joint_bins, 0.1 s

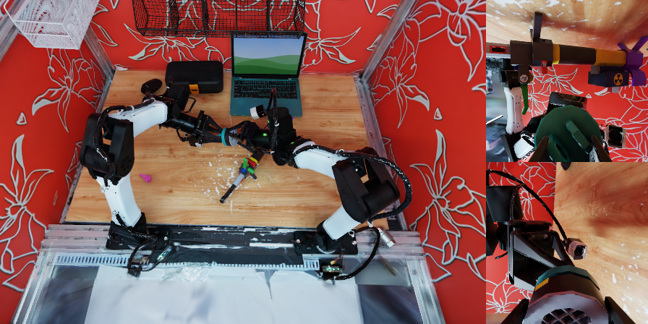R joints 32 92 46 21 -37 62, 312 3 149, 30 89 -35, 8 -39 -92, 63. L joints -15 111 75 -42 70 -103, 319 50 138, -18 -93 -33, 98 -18 0, 36. Camera -154 -33 869, 46 0 -89, 2 -100 1

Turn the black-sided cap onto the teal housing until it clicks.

128 128 128 128 129 141 137 128 128 129 128 128 132 40
